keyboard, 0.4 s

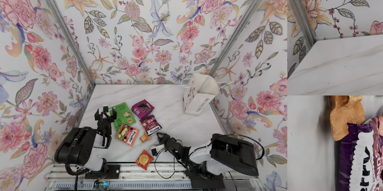R 107 770 263, -51 48 71, -26 -87 41, 43. L -276 667 420, -28 7 96, 94 23 25, 94. Camera 799, 0 77 64, 100 0 0

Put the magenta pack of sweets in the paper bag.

R> a1 f9 w2
